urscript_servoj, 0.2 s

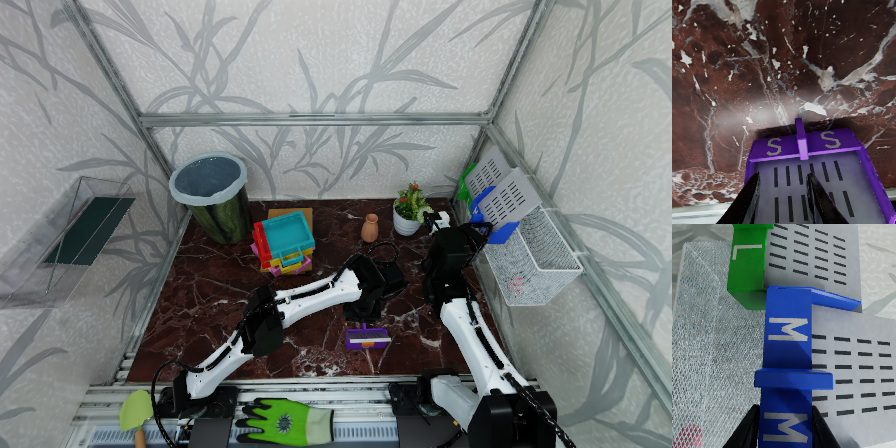R joints 3 61 43 17 59 -90, 313 -431 341, 57 -82 -1, 2 0 100, 32. L joints -65 142 136 -84 1 -59, 196 -130 81, -1 1 -100, -12 -99 -1, 33. Camera -116 -58 893, 64 -1 -77, -1 -100 0
servoj([0.0608, 1.0650, 0.7535, 0.2888, 1.0288, -1.5654]) # right
rq_move(166) # right
servoj([-1.1430, 2.4836, 2.3679, -1.4600, 0.0193, -1.0248]) # left
rq_move(164) # left

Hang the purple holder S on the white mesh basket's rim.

rq_move(205) # right
servoj([-1.1509, 2.5416, 2.4215, -1.4341, 0.0102, -1.1272]) # left
rq_move(160) # left
